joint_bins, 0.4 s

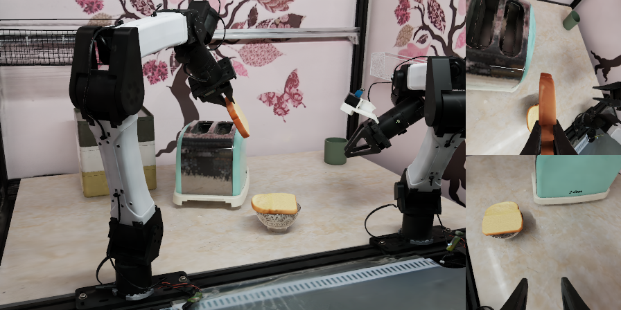R joints -25 53 43 -72 -51 -79, 180 -242 168, 41 67 -62, 85 -53 -1, 37. L joints -41 76 84 -52 10 -32, 250 41 292, 41 -59 -70, -35 -81 47, 10. Camera -784 407 488, 90 -33 -28, -34 -94 0

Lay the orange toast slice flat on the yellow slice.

128 128 128 128 128 128 101 121 98 57 185 144 95 0
